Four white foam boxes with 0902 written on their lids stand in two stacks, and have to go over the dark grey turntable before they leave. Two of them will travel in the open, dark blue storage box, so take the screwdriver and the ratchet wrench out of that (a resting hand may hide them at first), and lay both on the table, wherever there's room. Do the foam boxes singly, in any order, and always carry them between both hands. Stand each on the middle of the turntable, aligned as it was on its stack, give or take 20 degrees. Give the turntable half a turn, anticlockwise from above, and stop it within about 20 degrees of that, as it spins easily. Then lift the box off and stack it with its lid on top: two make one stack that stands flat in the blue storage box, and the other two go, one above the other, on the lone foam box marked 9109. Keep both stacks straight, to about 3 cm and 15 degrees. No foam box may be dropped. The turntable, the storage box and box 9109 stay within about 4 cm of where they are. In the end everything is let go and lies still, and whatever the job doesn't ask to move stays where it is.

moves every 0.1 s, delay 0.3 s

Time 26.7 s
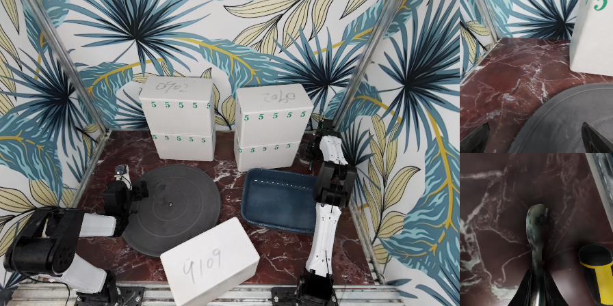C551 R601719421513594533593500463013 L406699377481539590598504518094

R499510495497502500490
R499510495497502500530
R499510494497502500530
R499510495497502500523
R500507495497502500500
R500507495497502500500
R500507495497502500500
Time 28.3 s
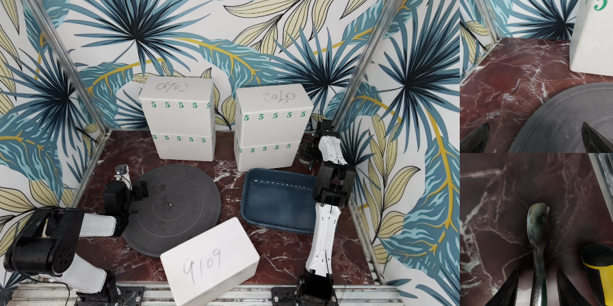C551 R601720421514594532592500462042 L406699377481539590598504518094

R499506497
R499506497
R499506497
R499506497
R499505497
R499489496500500501500 L500490499501499500500
R498473495501499502500 L500481499502498500500
R500453502509498506500 L514467505506499496500
R502433508516497509500 L527456512509500492500
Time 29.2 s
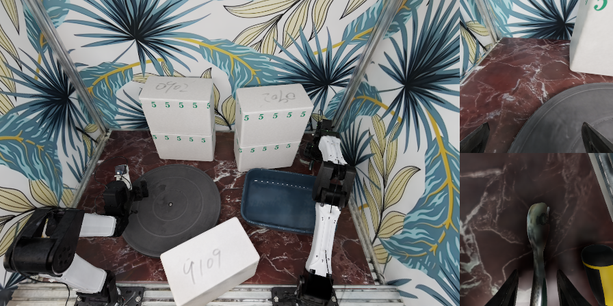C551 R601720421514594532592500462042 L406699377481539590598504518094

R504422511521497511500 L536461516508502490500
R503423513521497508500 L522477510504500492500
R500427518520497504500 L506492503501498496500
R497422522523496504500 L510493503501498495500
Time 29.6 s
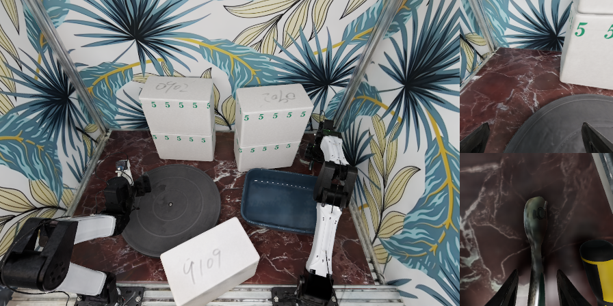C551 R601719419509595531592504461042 L412689379485533593599500516094

R495430521521496503500 L509492504501498496500
R496432521521497502500 L507491504502498497500
R498422522524497503500 L513486507503499495500
R500426520522498502500 L510490506502499496500
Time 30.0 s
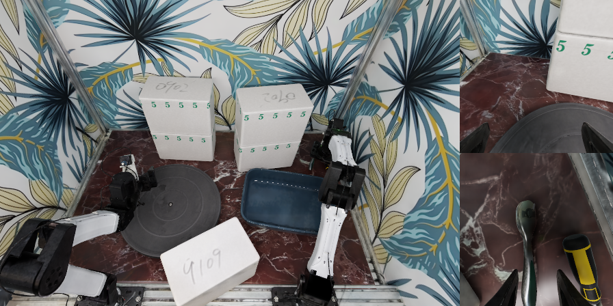C551 R603714418502593535591513461042 L417685381488531594599494514094

R501429519521498501500 L508490505502499497500
R501433518519498499500 L501495503
R499418518524497503512 L517486507502500495500
R499420517524497503512 L518486508502501495500
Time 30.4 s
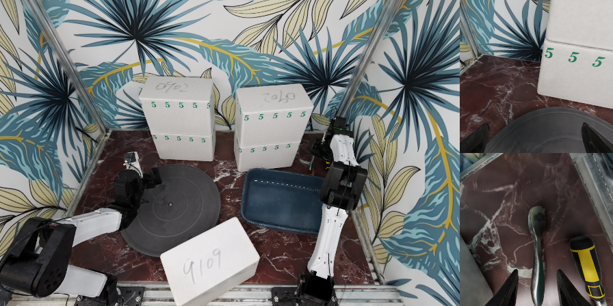C551 R602710420498591540590519462042 L422682382491529595599490513094

R500422517523497501506 L515487507502500496500
R501428517521497499500 L502496503
R498417517525496502500 L516490507501500495500
R497421516523496502509 L516489507502500495500
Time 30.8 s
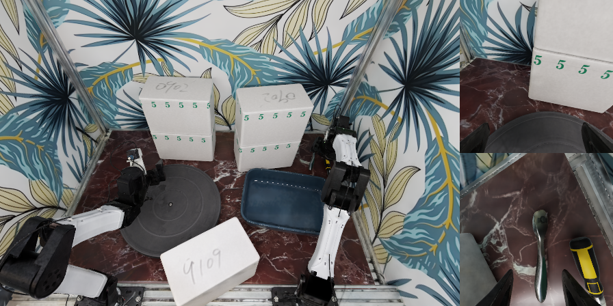C551 R602706420495589545590524462054 L427678384494527596599487510094

R499423515522497501509 L513489507502500496500
R500428515521497499505 L502497503
R497414515525497502500 L517488507502500495500
R497416514524496502500 L517488507502500495500
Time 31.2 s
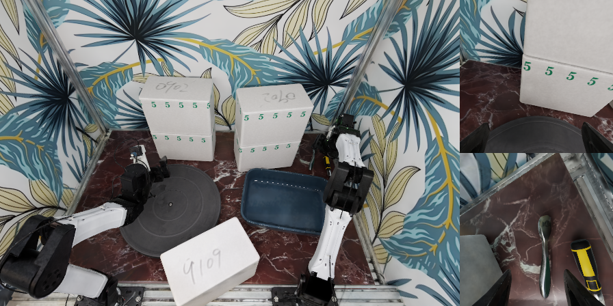C551 R602702421492586550589529464060 L431675385497525597598483508094

R498418513523497501500 L514489507502500496500
R498426513521497499500 L503497503
R496414513526496502500 L517488507501499495500
R495417512524496501508 L517488507501500495500
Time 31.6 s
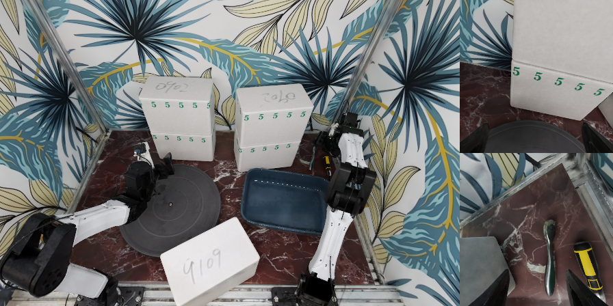C551 R602697422489583554587534465062 L436672386499523597598479505094

R497419511523496500508 L514490507501500496500
R498424511521497498500 L502498503
R495412510526495501500 L517490506501500495500
R495414509525496501500 L517490506501500496500
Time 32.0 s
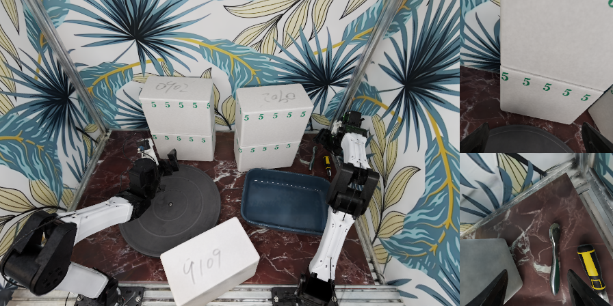C551 R601693423486580559586539467068 L441668388502521598597475503094

R496416509524496500500 L514491506501499496500
R497423509522496497500 L504498503
R494412508526495501500 L518489507501500495500
R494416507524495500509 L518489507501500496500
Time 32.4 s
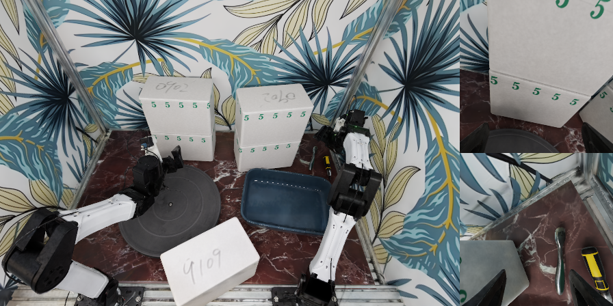C551 R601688423483576563584544469070 L445665389504519598596472501094

R495418506523496499509 L515490506501500496500
R496424505521496497500 L503498502
R493410504526495501500 L517489506501500495500
R493414503525495500500 L517489506501500496500
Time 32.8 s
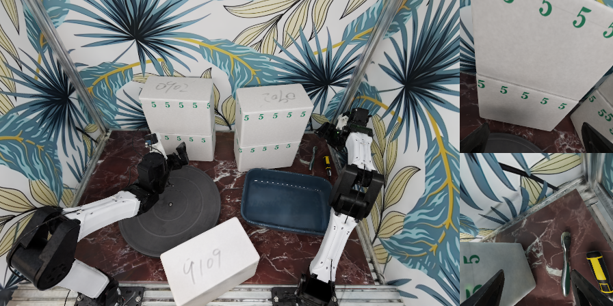C551 R601683424480571567583549472076 L451662390506517598595468499094

R494417503523495499500 L514490506501500497500
R495423503521495497500 L504498502
R491410502526494500500 L518490506501500495500
R492412502525494500508 L518490506501500495500
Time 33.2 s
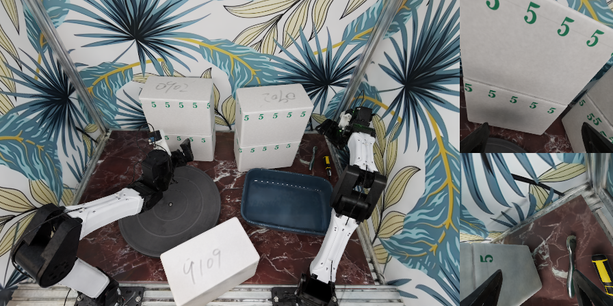C551 R601679425478567571581553475078 L455658391508514599593464497094

R494414501524495498508 L516491505501500496500
R494422500522495496500 L504498502
R494428500520496496500 L499502502
R490412498525494499500 L518488506501500495500
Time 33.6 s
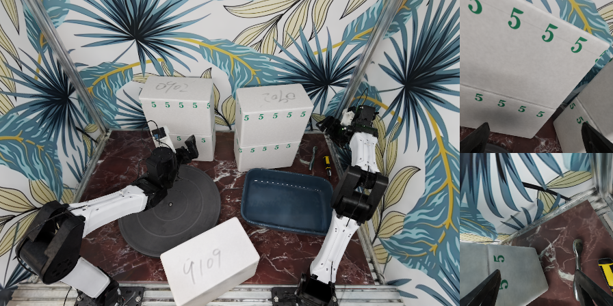C551 R600674425475562574579558479084 L460655392511512599592461495094

R491413498524494499500 L518489506501501495500
R492419497522495498500 L516490505501501496500
R491416496524494501500 L523485505502502494500
R491428496521494500508 L520489505501501496500
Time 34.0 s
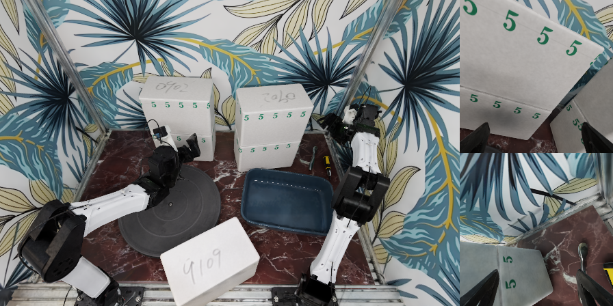C551 R600669426472557578578561483086 L462653393511511599591459495094

R488417494525491503508 L536477508503503492500
R489425493522493501500 L525485504502502494500
R484415490526490503500 L534479507503503492500
R486424490523492501500 L522488505501502494500
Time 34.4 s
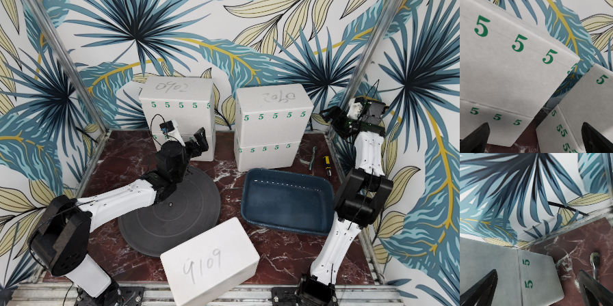C551 R599660427468547582575566492091 L470648395514508599588454491094

R481424490523489501500 L528485507502502493500
R477425489523488501500 L530484506502503493500
R472425488524486502500 L536481508503504492500
R477432487521489500500 L526488505502503494500
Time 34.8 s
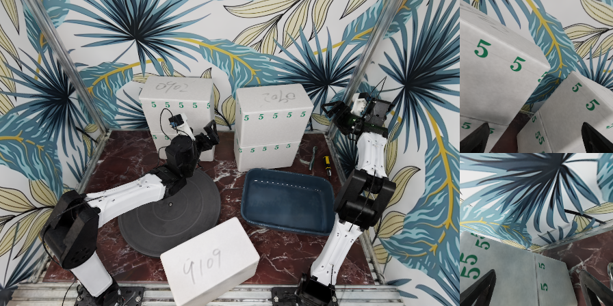C551 R597651427461535585570571502093 L479641396518502598584447486094

R481438487519491497500 L514495503500501497500
R480443487518490497500 L517494506501502496500
R475446488519488499500 L527487510503504493500
R472449488519486500500 L537483512505506491500
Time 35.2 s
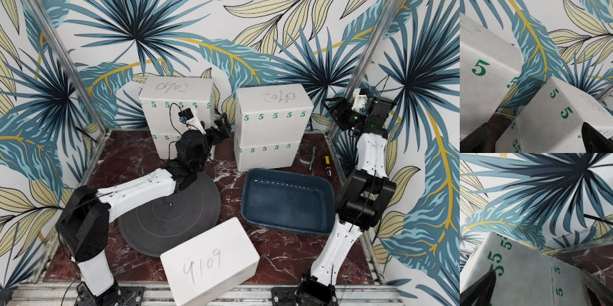C551 R594645427453524585564575514093 L488635398522497598579442481094

R471456489518485501500 L537491519504505492500
R469460489518484501500 L534498527504504493500
R471465490516486500500 L527502527503502495500
R470473491515486500500 L524510529503502495500
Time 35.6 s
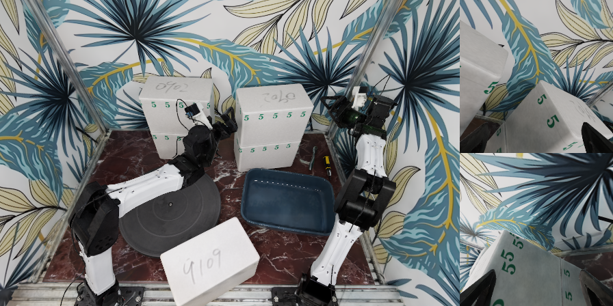C551 R591642427446517582559577523093 L495631402523493597575438478094

R470478493515486499500 L522513530503503495500
R470483494515486499500 L522514532504503495500
R470492493512488498500 L520520525502503496500
R472497492510490497500 L517523517501503497500
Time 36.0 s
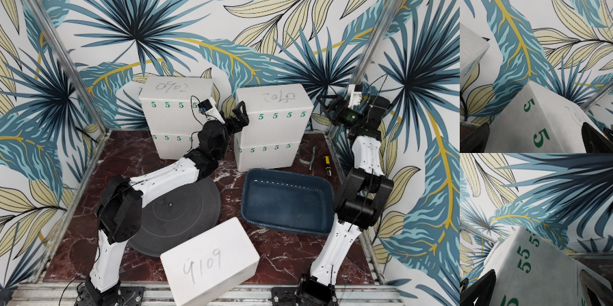C551 R585639426436508577552578535093 L505633410524489596571434475094

R475496491509492496500 L512525511
R471490489509490495500 L511517505500503501500
R467483486509489494500 L511509500500504501500
R464468485514488492500 L512501496501505500500
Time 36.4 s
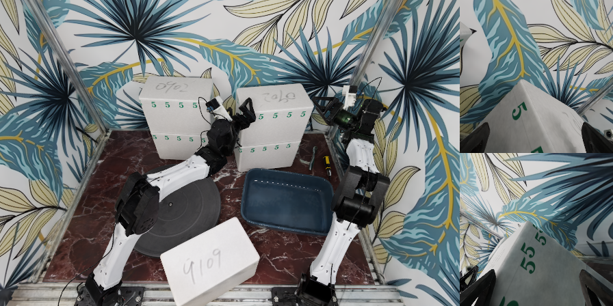C551 R581640427432502574549576543093 L511634416525483595566431470094

R461462483516487491500 L512492494502506499500
R464462483516488491500 L509493496502505499500
R471462484515490492500 L508493496502504499500
R476462485515492492500 L508495496502504499500
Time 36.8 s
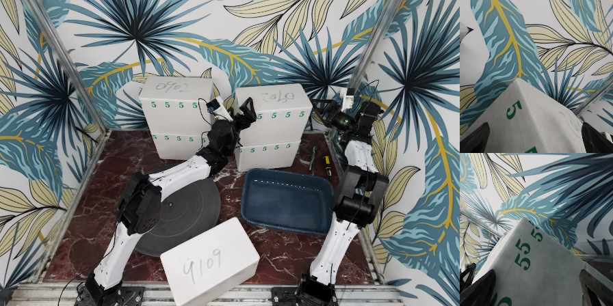C551 R579643426431502572548577543094 L511634417526481595564430469094

R476463485515492493500 L508495496502504499500
R476462485515492493500 L508495496502504499500
R476463485515492493500 L508495496502504499500
R477464485514492493500 L508495496502504499500
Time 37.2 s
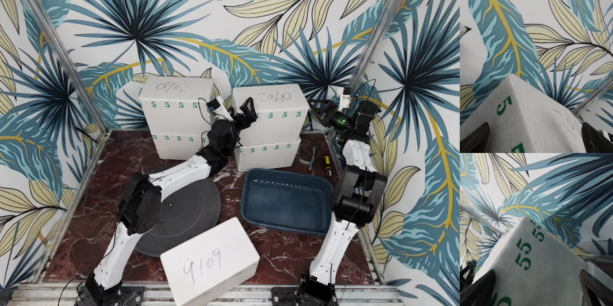C551 R577643426429502570547576545094 L512634416526481595564430468094

R478466486512493494500 L509495496502504499500
R481470488509494496500 L510496495502504499500
R486478492507496497500 L513496493502505499500
R491487495504497498500 L516498491501506500500
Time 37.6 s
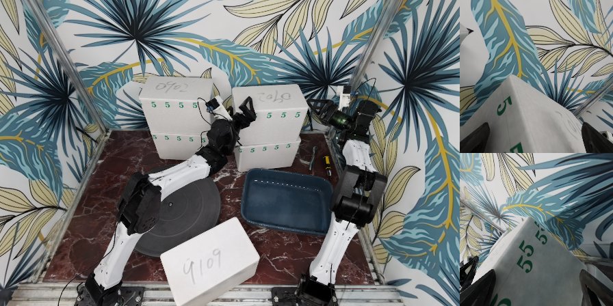C551 R575640425427501569548572550094 L510634417525481595564430469094

R495495499 L517500491501506501500
R495498500 L516500492501506501500
R496499500 L516500492501506501500
R496501500 L516500492501506501500
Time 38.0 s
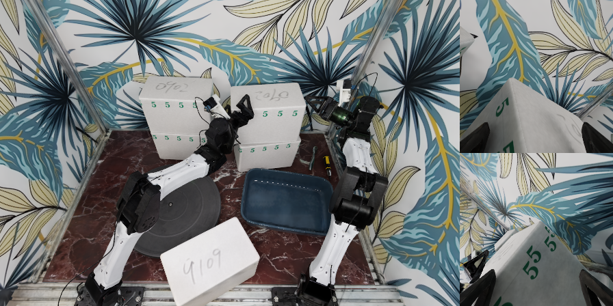C551 R573634423425498566549566557093 L509633418523480595563429469095

R496501500 L516500492501506501500
R496501500 L516500492501506501500
R496502500 L516500492501506501500
R496501500 L516500492501506501500
R496502500 L516500492501506501500
R496501500 L516500491501506501500
R496501500 L515499491501506501500
R497505500 L512499493500505501500
R498509500 L509500494500504501500
R500511500 L505499495500503501500
R502513500 L502499497500502500500
R503515500497499501500 L500499497
R506513501495500501500 L497500498500500500500
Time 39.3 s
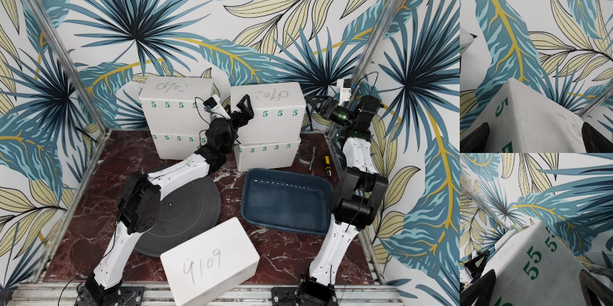C551 R573633422425498566549565558093 L509633418523479595563429469095

R527515507493507503500 L484501505499495500500
R531514507492508504500 L481501507499494499500
R531511507492508504500 L479501507498494499500
R531511507492509504500 L479501507498494499500
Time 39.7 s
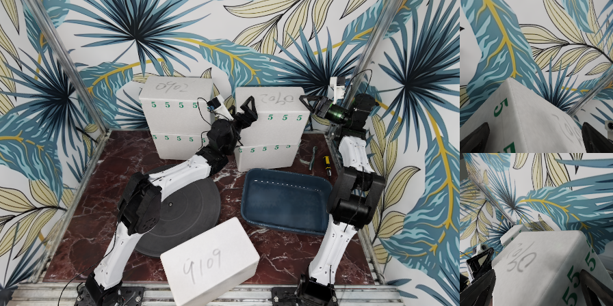C551 R566631420420497559546560565094 L513632416528478593562430465095

R531512507492509504500 L479502507498494499500
R531513508492509504500 L479502507498494500500
R531513508492509504500 L479502507498494500500
R531512508492509504500 L479502507498494500500
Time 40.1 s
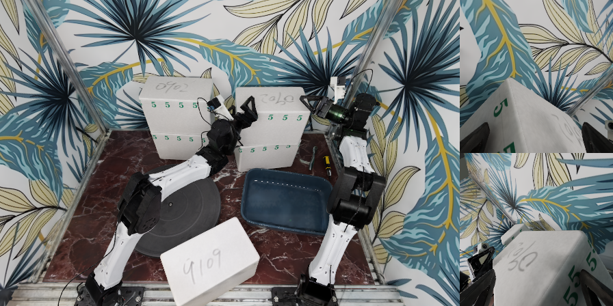C551 R566631420419497559546560566094 L513632416529478593562430465095

R531513508492509504500 L479502508498493500500
R527513509492509504500 L480501508498493500500
R524513509493508504500 L481500508498493500500
R517512509494507504500 L483499506498494500500
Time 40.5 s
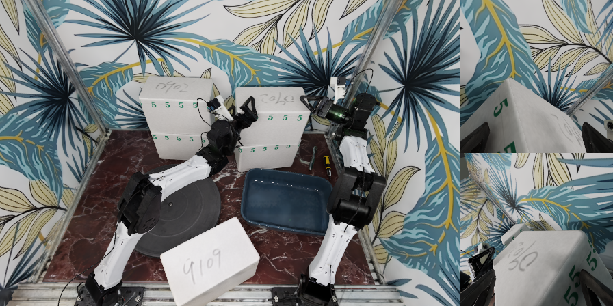C551 R566631420419497558545560566094 L513632416529478593561430464095

R509510508496505503500 L484496505499494500500
R503510507497503502500 L485494505500494499500
R502510505 L489494504500496499500
R501510504 L494498503
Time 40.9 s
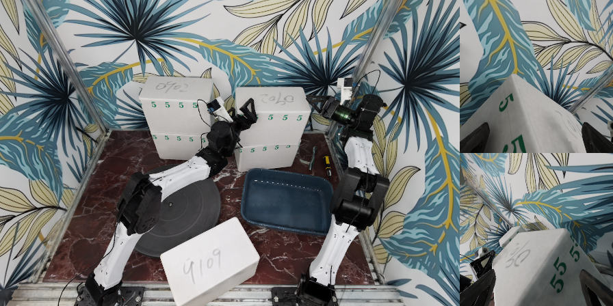C551 R572631420422498563547564561094 L512634416529479594562429466095

R501510503
R500509502
R500509502
R500508502
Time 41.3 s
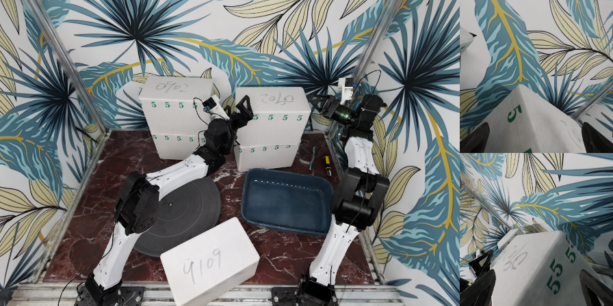C551 R573631421424498565548565559094 L508633417524480595563429468095

R501506502
R500503501
hold
hold
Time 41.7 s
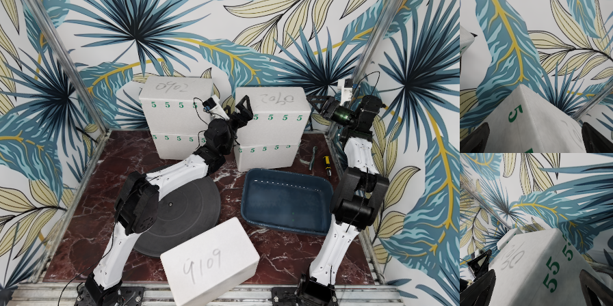C551 R573633422424498565548566558094 L508633417524480595563429469095

hold
hold
hold
hold
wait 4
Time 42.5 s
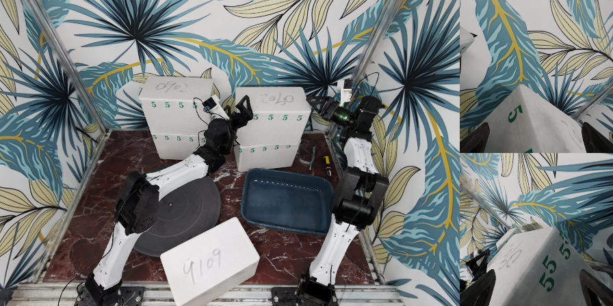C551 R573634422424499565548567557094 L508633417524480595563429469095

hold
R496498498500501499500 L500496498503503499500
R491498496499503499500 L499492497505507498500
R488499492498505498500 L499495495506510499500
R485495489498506498500 L498499495507511499500
R483491489500504497500 L497499495506509499500
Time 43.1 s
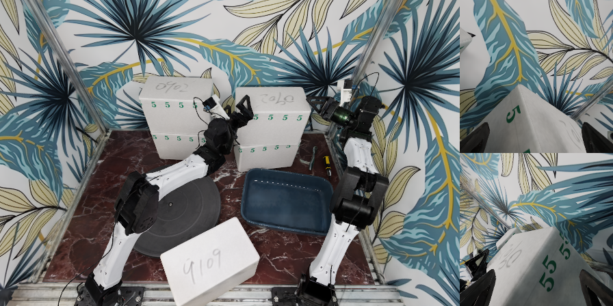C551 R573635422424499565548567557094 L509632417526479594562429467095

R482493490500502497500 L500497493506509499500
R485495491500502497500 L501496491506508499500
R491494492500503497500 L500494491505507499500
R492491493501501498500 L500493493504504498500
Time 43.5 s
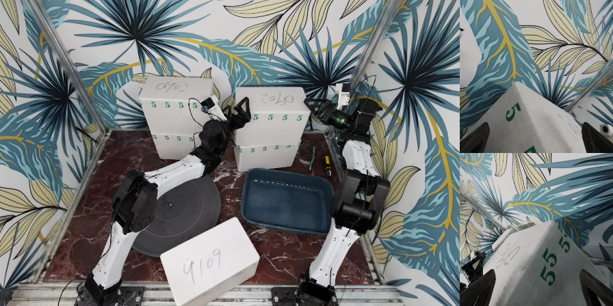C551 R571636420428502569551568552094 L509634417534476591559431459095

R492489494502499498500 L501493494503502498500
R492487494503498498500 L502495494502501498500
R492486494504498498500 L503496494
R492486494504498498500 L502496495
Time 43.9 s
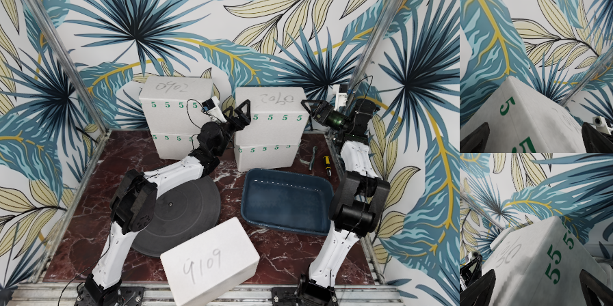C551 R569636419429503570553567551094 L510634415540474588557432454095

R492486495504498498500 L500496496
R492486495504498498500 L501496496
R492486495504498498500 L501496496
R493486495504498498500 L500496496
R494487495503498498500 L500496496
R498488495503499499500 L500496497
R501491497 L501498497
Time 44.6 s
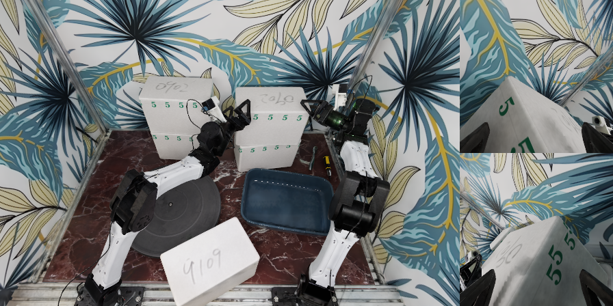C551 R569636419429503570554567552094 L510634415540473588556432453095

R502496499 L501500498
R503499500
R503501501 L499502500
R502502501 L499503501
